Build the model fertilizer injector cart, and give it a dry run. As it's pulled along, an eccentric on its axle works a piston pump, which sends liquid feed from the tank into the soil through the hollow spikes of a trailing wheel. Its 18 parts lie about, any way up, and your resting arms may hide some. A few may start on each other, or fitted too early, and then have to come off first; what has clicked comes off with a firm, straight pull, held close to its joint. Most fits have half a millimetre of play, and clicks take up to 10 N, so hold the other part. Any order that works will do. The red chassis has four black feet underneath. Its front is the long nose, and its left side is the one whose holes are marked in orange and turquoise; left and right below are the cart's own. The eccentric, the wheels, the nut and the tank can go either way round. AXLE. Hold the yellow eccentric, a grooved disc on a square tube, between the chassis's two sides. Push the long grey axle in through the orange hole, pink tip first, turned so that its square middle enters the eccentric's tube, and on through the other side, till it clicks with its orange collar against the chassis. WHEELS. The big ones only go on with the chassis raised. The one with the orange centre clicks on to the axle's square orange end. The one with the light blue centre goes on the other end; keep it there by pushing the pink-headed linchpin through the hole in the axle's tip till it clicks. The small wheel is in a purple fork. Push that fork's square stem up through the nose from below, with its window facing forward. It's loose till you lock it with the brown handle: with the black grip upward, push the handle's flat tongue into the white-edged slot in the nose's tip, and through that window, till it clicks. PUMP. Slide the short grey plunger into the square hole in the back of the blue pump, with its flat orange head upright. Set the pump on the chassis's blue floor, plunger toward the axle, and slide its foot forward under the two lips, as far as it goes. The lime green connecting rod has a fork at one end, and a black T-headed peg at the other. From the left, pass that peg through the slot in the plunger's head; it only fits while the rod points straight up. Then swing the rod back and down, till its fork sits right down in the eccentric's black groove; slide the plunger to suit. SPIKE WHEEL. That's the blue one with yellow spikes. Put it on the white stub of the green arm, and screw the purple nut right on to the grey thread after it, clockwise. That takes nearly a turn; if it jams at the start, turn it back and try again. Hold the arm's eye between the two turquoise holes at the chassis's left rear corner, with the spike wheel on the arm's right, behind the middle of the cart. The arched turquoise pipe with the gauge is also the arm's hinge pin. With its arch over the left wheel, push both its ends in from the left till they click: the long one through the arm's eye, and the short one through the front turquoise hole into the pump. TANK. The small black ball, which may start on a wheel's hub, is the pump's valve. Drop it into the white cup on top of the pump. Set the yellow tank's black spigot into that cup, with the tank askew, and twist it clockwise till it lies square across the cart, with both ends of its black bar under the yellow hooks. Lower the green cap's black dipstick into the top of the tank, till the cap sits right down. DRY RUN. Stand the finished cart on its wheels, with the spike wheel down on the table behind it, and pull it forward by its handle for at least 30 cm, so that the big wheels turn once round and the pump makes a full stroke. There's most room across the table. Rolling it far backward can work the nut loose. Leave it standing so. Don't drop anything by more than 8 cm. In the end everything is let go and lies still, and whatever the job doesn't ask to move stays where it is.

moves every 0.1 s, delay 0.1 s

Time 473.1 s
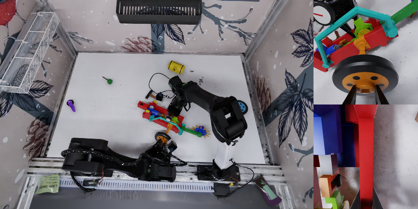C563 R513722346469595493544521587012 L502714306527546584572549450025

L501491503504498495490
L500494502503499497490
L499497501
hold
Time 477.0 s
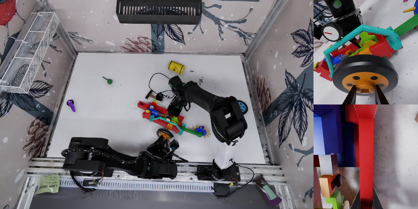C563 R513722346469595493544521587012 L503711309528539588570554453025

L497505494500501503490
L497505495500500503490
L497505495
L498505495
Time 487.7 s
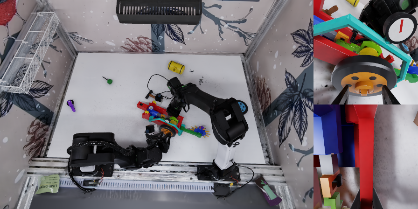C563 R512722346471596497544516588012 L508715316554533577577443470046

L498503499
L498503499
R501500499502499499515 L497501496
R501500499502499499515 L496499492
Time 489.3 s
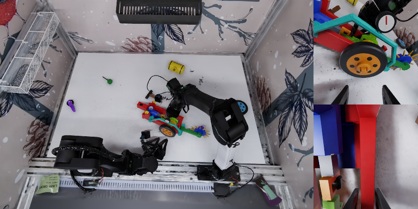C563 R512723345472596499544514589025 L502713308555534576577445469046

L495498500
L496497500
L497497500
L497497500
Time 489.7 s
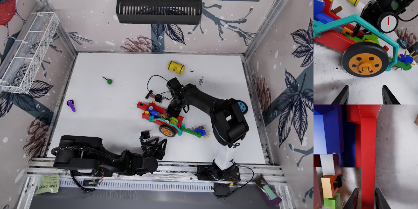C563 R512723345472596499544514589025 L502712308554534577577444470046

L498499501
hold
hold
hold
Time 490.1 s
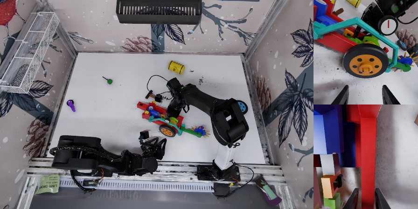C563 R512723345472596499544514589025 L501712308554534577578444470046

R500494501
R502489501
R505476501
R508465501
R511458503501501501500
R513458503501502501500
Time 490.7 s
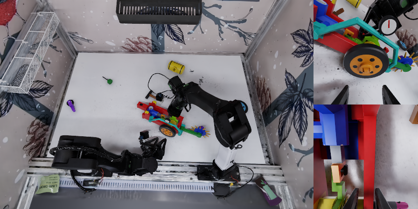C563 R514715346472596500544513589025 L501712308554534577578444470046

R523471502500508499500
R532484502499513498500
R541493503499519498500
R546498503499523497500
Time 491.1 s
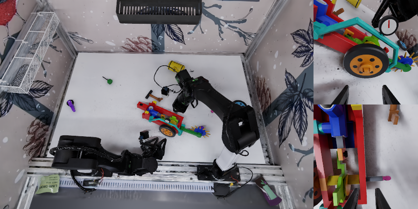C563 R523707347471596504552513584025 L501712308554534577578444470046

R534500502499518497500
R532499505500519496505
R536499507501521496505
R530501505501518497500
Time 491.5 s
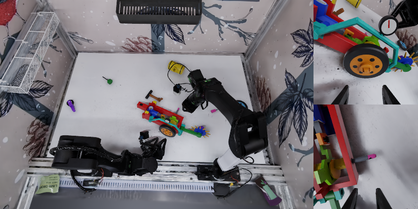C563 R534707346474596507568513573030 L501712308554534577578444470046

R536499508502520497500
R537498509502521497500
R530499508502517497500
R534499509502519496500
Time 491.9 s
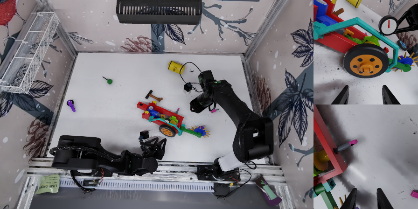C563 R546706347478597512581512558030 L501712308554534577578444470046

R537499509502521496500
R530500507502517497500
R536499509502520497505
R538498509503521496505
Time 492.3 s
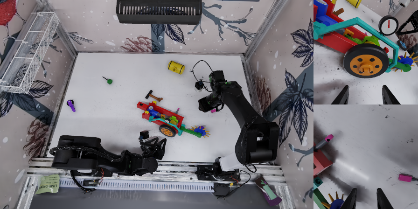C563 R555705347482597516590510543032 L501712308554534577578444470046

R531499508502517497500
R536498509503519496500
R539498509503521496500
R532498508502517496500
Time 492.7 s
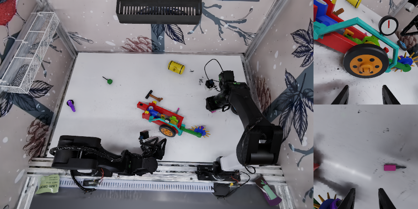C563 R565705348487597519596508526034 L501712308554533577577444470046

R536498508502519496500
R539498509502521496500
R532497509503518496500
R537496511503520496506
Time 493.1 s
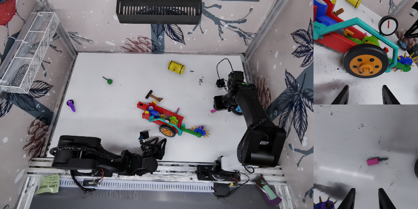C563 R576705348493598521600506507034 L501712308554533577577444470046

R540495513504521496506
R534495513504517496500
R539495515504520495500
R541495515503521495500
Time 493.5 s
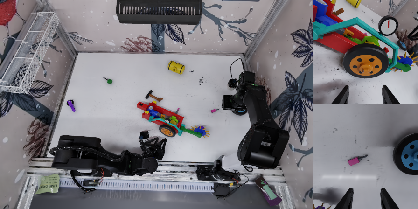C563 R586704348498597523599504490039 L501712308554533577577444470046

R535497515503518496500
R537500514502518496500
R533502512502517496500
R533502513502516496500
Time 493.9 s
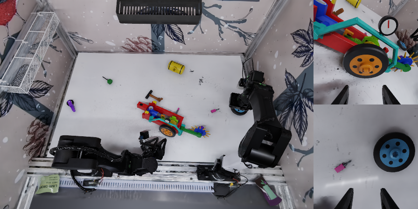C563 R595704349504597523597503474039 L501712308554533577577444470046

R529501512502514496500
R526501513502512496500
R523502512502511496500
R521503512502510497500
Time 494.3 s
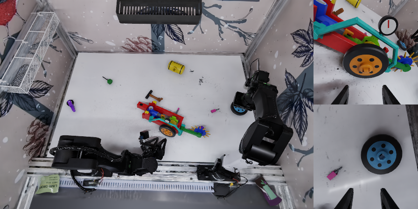C563 R601704350507597523593502464039 L501712308554533577577444470046

R520503511502509497500
R519502511502508496500
R519502511502508496500
R519502511502508496500
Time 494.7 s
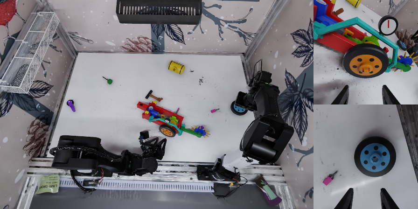C563 R603705350508597523591502459039 L501712308554533577577444470046

R518502511502507496500
R515501511502506496500
R512500511502505497500
R511499510502504497500
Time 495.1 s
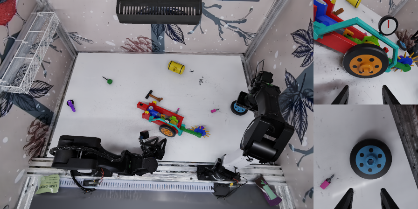C563 R605706350510597523590501456039 L501712308554533577577444470046

R511500510502503497500
R510500509502503497500
R509500508501503497500
R506499505501502498500
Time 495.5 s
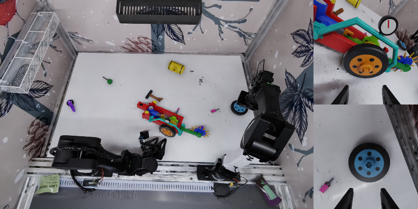C563 R607706352512596523589500454039 L501712308554533577577444470046

R503499503
hold
hold
hold
